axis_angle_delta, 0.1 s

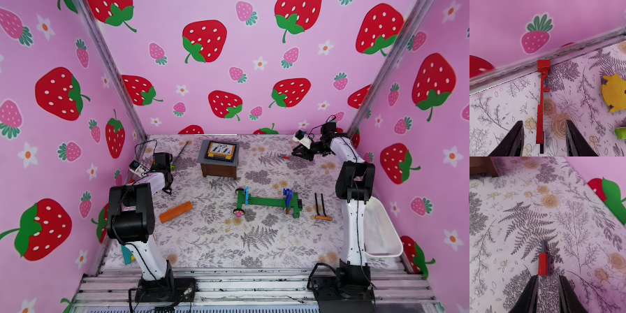R 579 -239 65, 33 71 -62, 91 -40 3, 23. L 401 452 76, 33 67 -66, 91 -41 3, 42. Camera -122 61 885, 64 0 -77, -1 -100 -1

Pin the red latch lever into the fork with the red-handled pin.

right position: -0.5 0.1 -0.7; rotation: 0.50 0.82 0.28 2.0; gripper: 2.4
left position: -0.5 0.3 -0.1; rotation: 0.58 0.55 0.60 1.6; gripper: 4.2
